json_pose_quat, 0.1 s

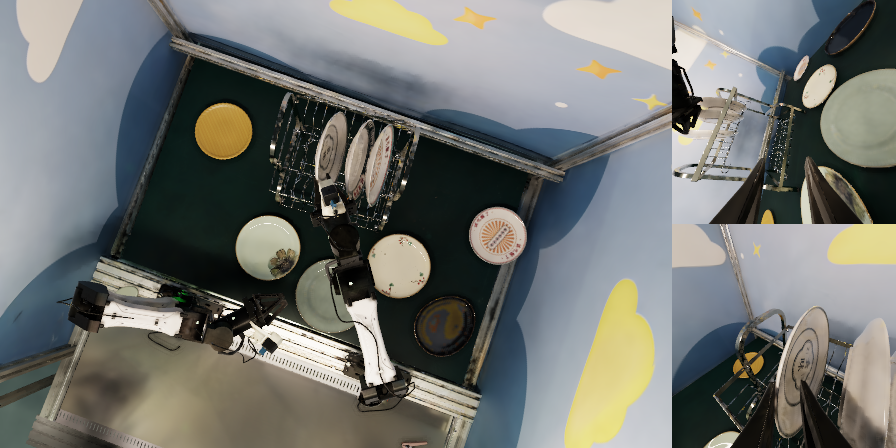R 442 17 408, 76 61 -23, 62 -79 -4, 26. L 132 30 209, 70 -69 -18, -41 -19 -89, 42. Camera 292 -72 1457, 7 3 -100, 34 -94 0
{"right": {"position": [0.442, 0.017, 0.408], "rotation": [0.217, -0.743, -0.246, -0.583], "gripper": 0.026}, "left": {"position": [0.132, 0.030, 0.209], "rotation": [0.114, -0.444, 0.626, -0.630], "gripper": 0.042}}

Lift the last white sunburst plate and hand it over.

{"right": {"position": [0.429, 0.008, 0.382], "rotation": [0.205, -0.776, -0.246, -0.543]}, "left": {"position": [0.131, 0.032, 0.197], "rotation": [0.118, -0.446, 0.637, -0.617]}}
